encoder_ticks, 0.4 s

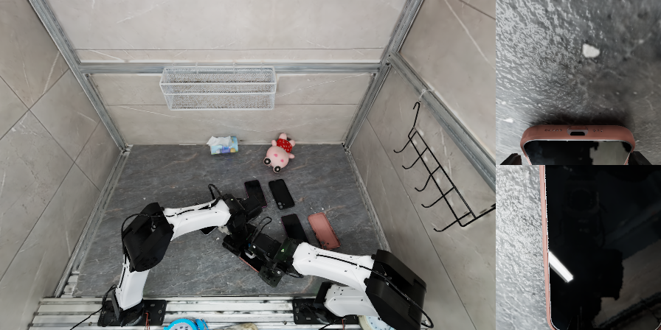R joints 57 72 33 -42 1 4, 115 -136 24, 9 13 -99, 79 -61 -1, 0. L joints -55 119 88 -55 13 -107, 203 -45 31, -15 -16 -97, 79 -61 -2, 72. Camera -117 -57 888, 64 -1 -77, -1 -100 0
2695,2863,2423,1565,2055,2091,0,1422,3401,3044,1417,2193,826,72

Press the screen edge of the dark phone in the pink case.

2694,2879,2404,1566,2063,2096,0,1424,3409,3029,1442,2194,827,71
